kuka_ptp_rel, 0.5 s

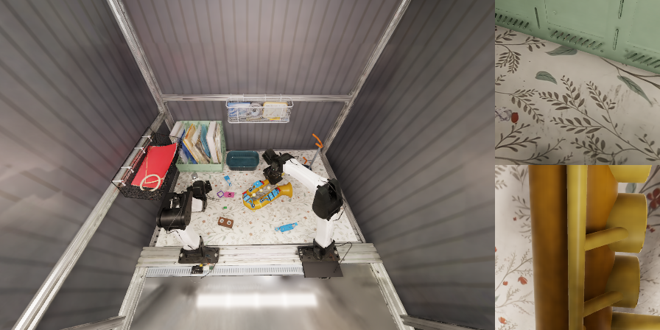R joints 31 112 100 -63 1 88, 370 -80 143, 22 12 -97, -81 -54 -24, 31. L joints 3 99 27 44 -18 -8, 397 372 63, 82 36 -45, 39 -92 -1, 89. Camera -125 54 897, 63 0 -77, -1 -100 -1

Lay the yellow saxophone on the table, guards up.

R: PTP_REL {A1 -0.04, A2 -0.06, A3 -0.62, A4 1.37, A5 0.05, A6 -0.03}
R: GRIP(0.0)
